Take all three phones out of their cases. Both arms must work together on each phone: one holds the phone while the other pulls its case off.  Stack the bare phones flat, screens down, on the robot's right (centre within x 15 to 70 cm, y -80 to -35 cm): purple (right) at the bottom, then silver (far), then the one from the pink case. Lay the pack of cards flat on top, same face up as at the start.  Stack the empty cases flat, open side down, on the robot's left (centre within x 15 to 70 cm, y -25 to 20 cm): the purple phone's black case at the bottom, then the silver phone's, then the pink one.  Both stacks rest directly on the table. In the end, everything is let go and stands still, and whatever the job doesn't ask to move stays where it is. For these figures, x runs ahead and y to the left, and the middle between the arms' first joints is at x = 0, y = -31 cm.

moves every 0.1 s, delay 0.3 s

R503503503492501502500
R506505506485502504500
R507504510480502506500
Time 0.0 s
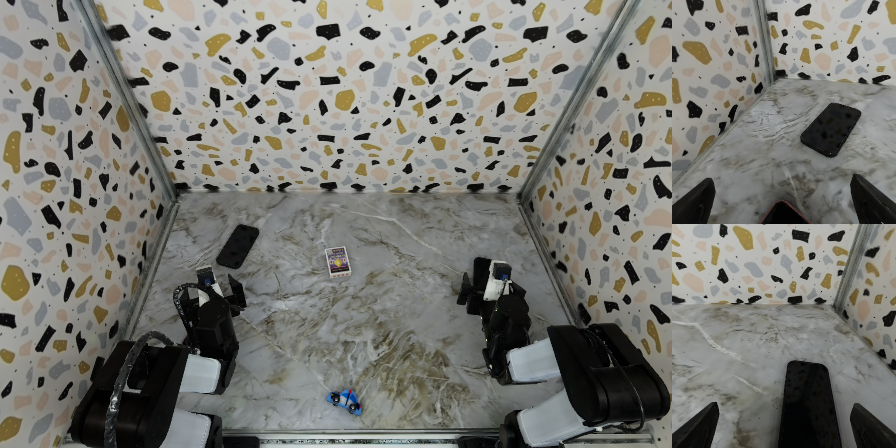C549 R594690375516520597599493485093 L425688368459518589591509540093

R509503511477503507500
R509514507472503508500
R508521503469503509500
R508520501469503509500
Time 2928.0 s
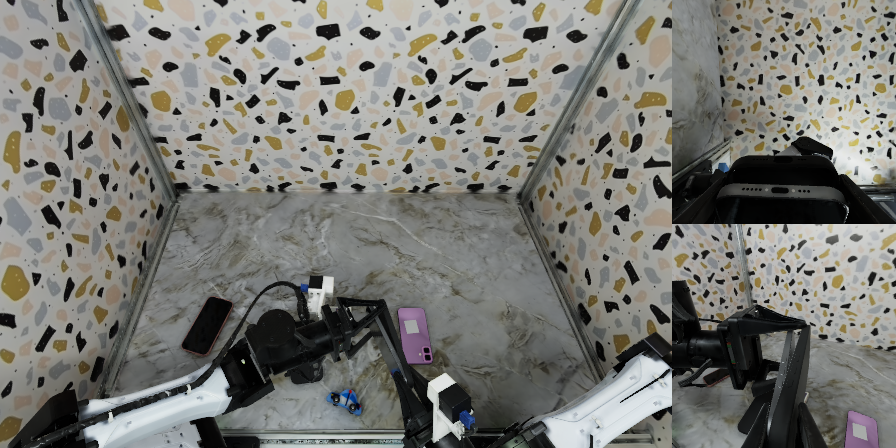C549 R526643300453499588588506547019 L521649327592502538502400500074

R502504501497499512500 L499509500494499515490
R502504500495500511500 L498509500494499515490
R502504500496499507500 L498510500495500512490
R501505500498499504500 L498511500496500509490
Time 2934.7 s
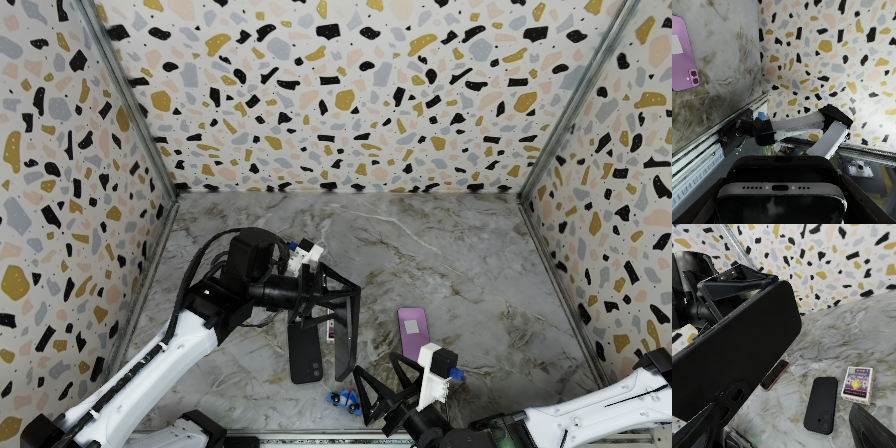C549 R516651308441504581568556547092 L507645331595530504530405503074

R474493507484484526500 L501501498
R476490508485484526500 L501501498
R479487508486483526500 L501501498
R482484509486483527500 L501500498
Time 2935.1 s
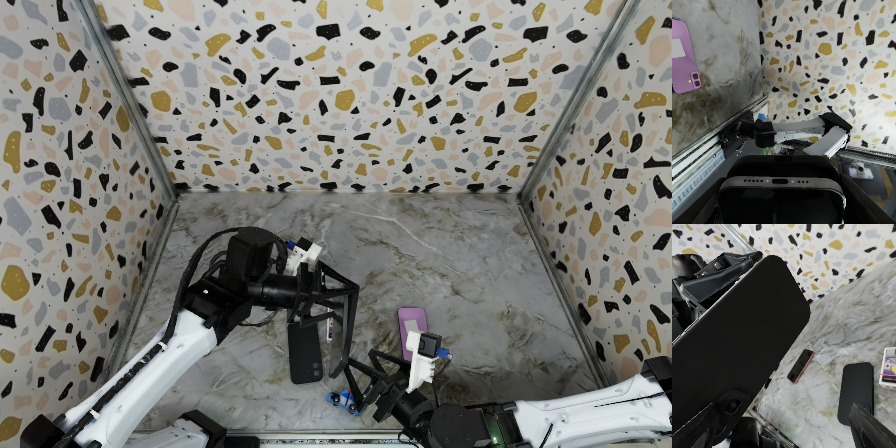C549 R510653311431505573551575543092 L507645332595530505530405503074

R485481510487484527500 L501500498
R489477510487483527500 L501500497
R493474511488484528500 L501500497
R497471511489484528500 L501501497
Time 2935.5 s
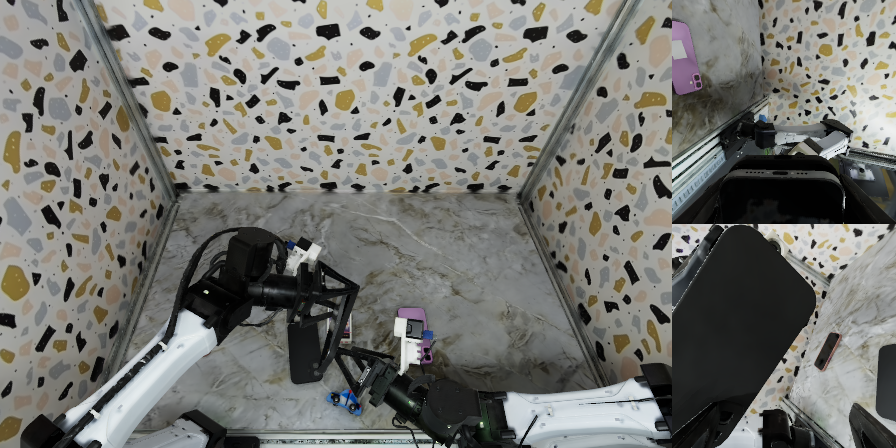C549 R504655314420502561530588537092 L507645332595530505530405502074

R498470508490482528500 L500501498
R504468507491481527500
R510466509491481526500 L500501498
R516466506492480525500 L500501498
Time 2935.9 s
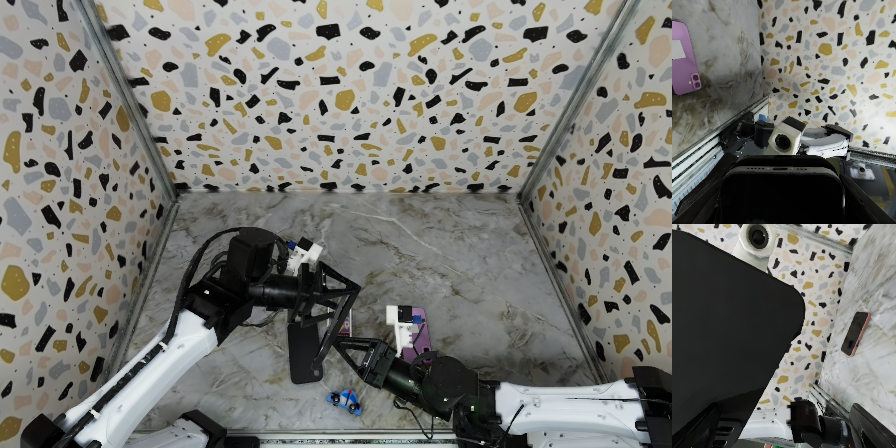C549 R502655317412496547509596526092 L507645332595530505530405502074

R517468498494477523500
R521473490496474520500
R521477484499472517500 L498499503
R518480481501476513500 L498499504
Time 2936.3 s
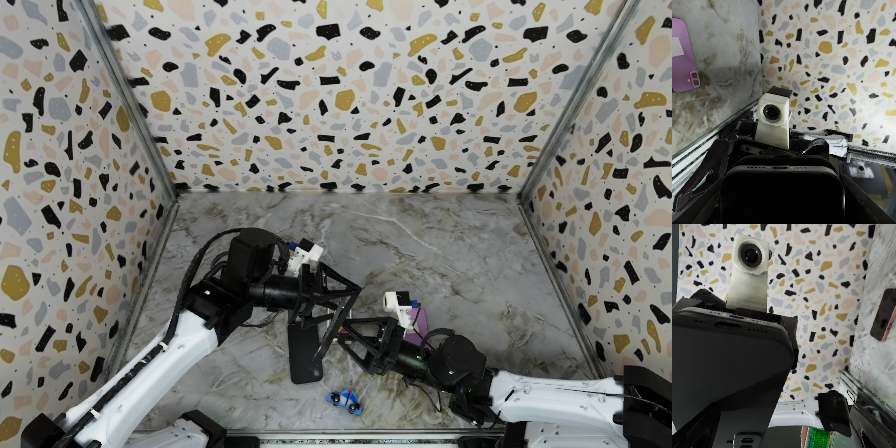C549 R504653323408486535489599512092 L507645331595530504530405503074

R515482480503479510500 L498498504
R514484480505483508500 L499498503
R514488484505486506500 L499498503
R513492487505489505500 L499499503
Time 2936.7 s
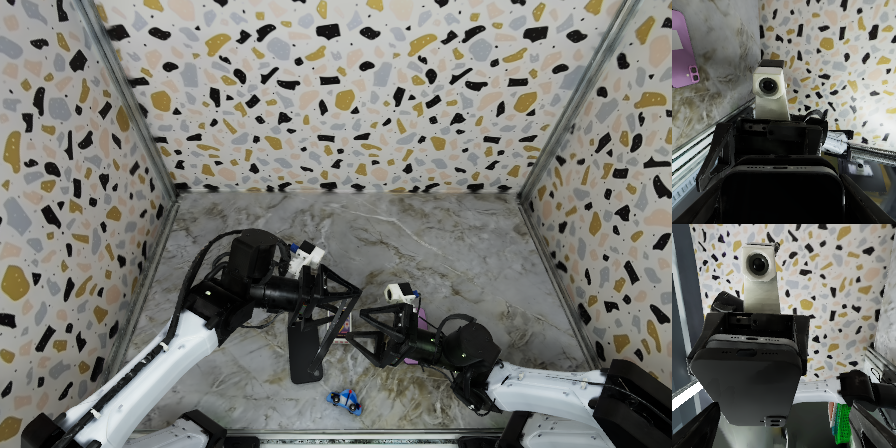C549 R510651324404477519477597500092 L507645330595530502530405503074

R513493489505490504500 L499499503
R513494491504491504500 L499498503
R513494491504492503500 L499498503
R510494492505494503500 L500498503
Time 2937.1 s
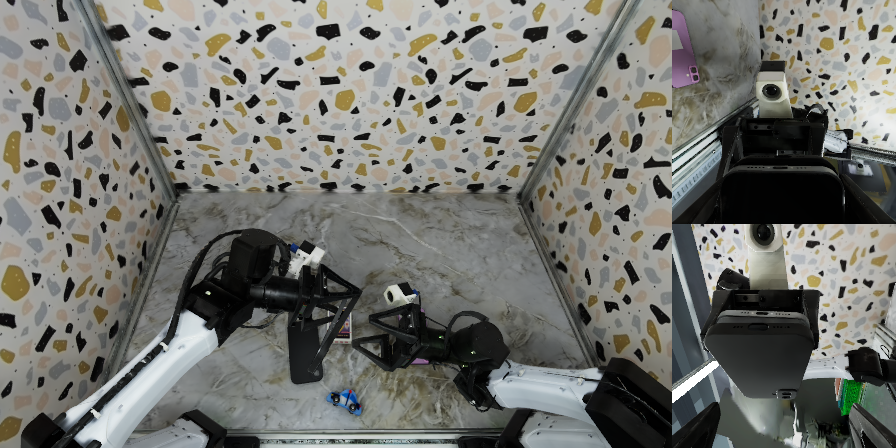C549 R512650320403475506474597496092 L507645331595530502530405503074

R507494493505496504500 L500499502
R505493495505498504500 L500498501
R505494497505499504500 L500498501
R505494498505500503500 L500498501
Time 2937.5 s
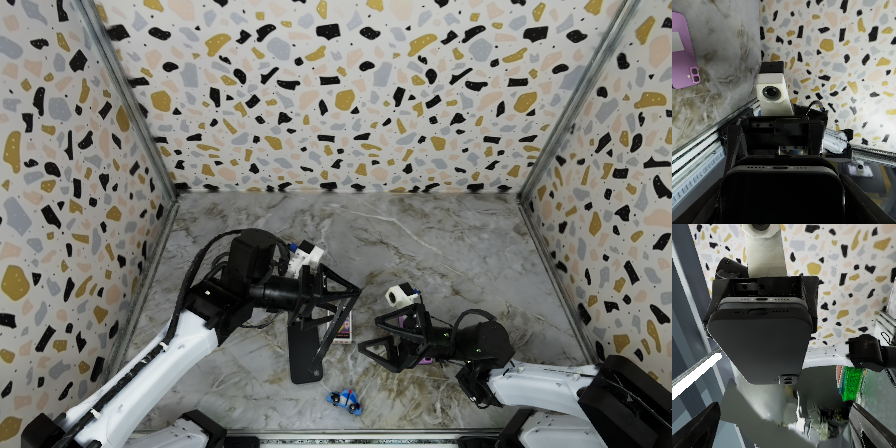C549 R515650319403474500474596494092 L507645331595530503530405504074

R504494499505501503500 L500498500
R503495500504501503500 L500498500
R502496500503501502500 L500498500
R502498500 L500498500
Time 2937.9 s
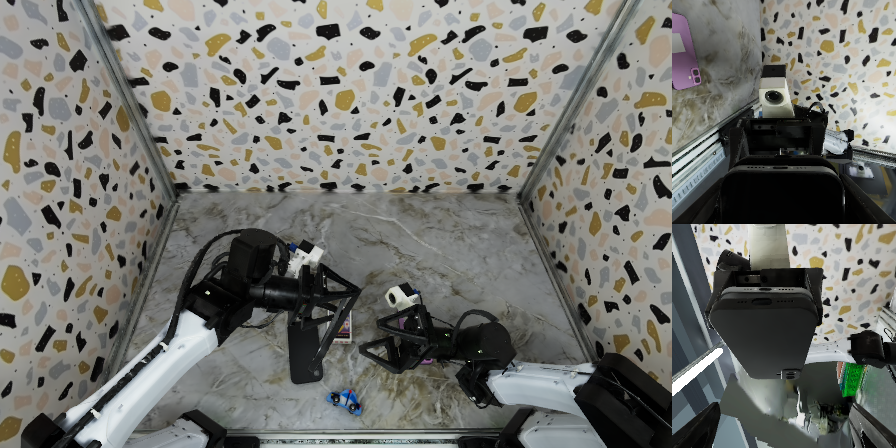C549 R515650318404473497474596494092 L507646331595531503531405504074

L500498500
hold
hold
hold
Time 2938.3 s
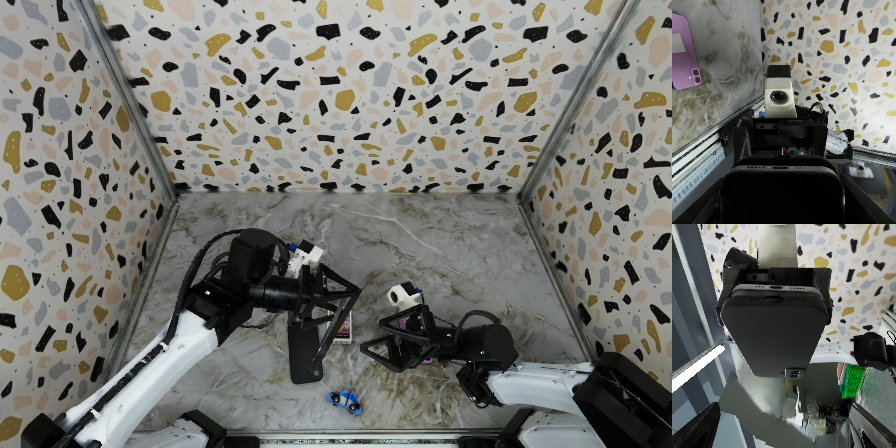C549 R516649318404472497472596497092 L507646331595531503531405504074

hold
L500498500502496499490
L500498500503491499490
L501499500504487500490
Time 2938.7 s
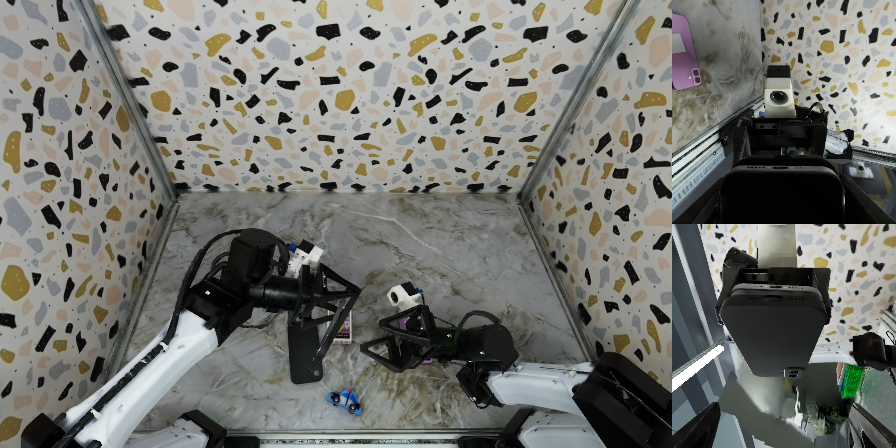C549 R516649318404472497472596497092 L507646331595531503531405504074

L502505500503485500490
L502509504502483501490
L501510507502481501490
L500508509502480501490
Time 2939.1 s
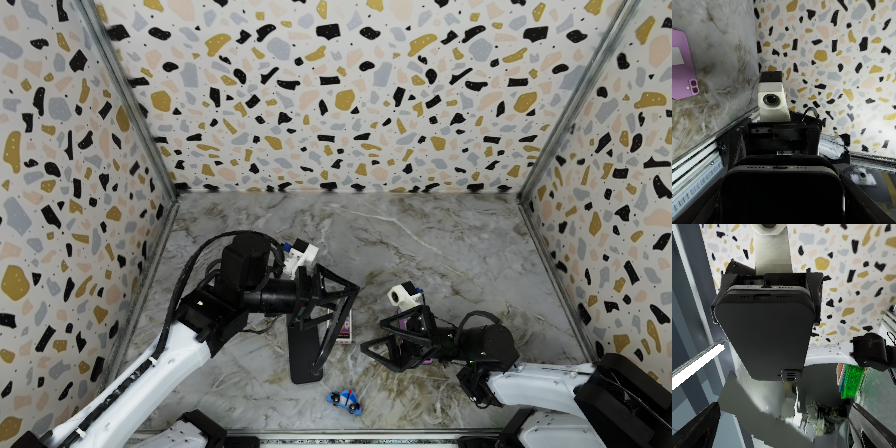C549 R516649318404471497471596498092 L507643330595529512529404500074

L500506510503480500490
L499505511504480500490
L499505511504479500490
L499504511505479499490
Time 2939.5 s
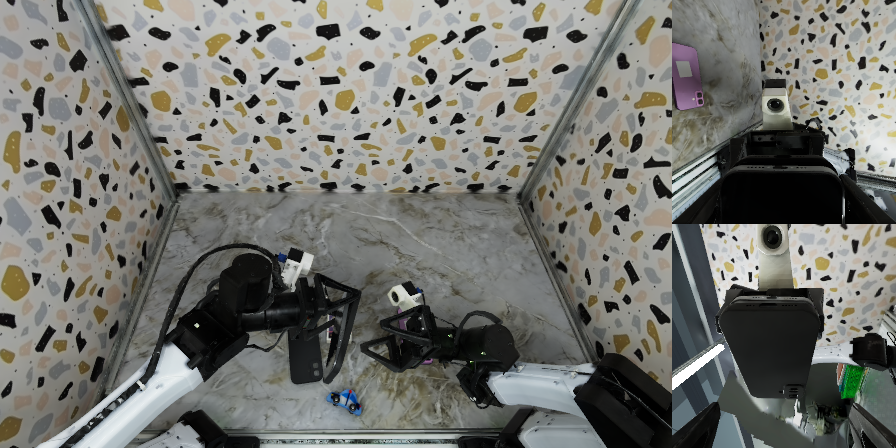C549 R516649318404471497471596498092 L507644329592529527530405501074

L498503511505478499490
L497502512504483499490
L496500513503487498490
L496500512502491498490
